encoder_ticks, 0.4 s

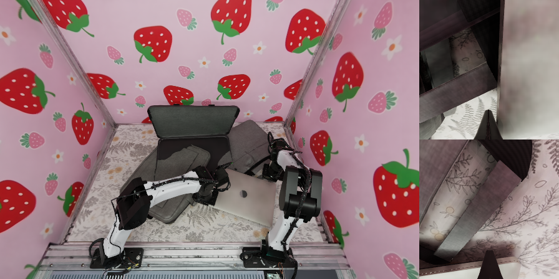R joints -11 106 70 -52 1 8, 329 -377 28, 4 -1 -100, -34 -94 0, 0. L joints -60 125 101 -66 -1 -40, 215 -54 40, 2 1 -100, -33 -94 -1, 0. Camera -92 -88 879, 63 1 -78, 0 -100 -2
1918,3253,2842,1461,2054,2135,0,1367,3474,3194,1303,2037,1590,0

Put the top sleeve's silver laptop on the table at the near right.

1910,3257,2826,1471,2056,2105,0,1348,3481,3200,1313,2042,1553,0
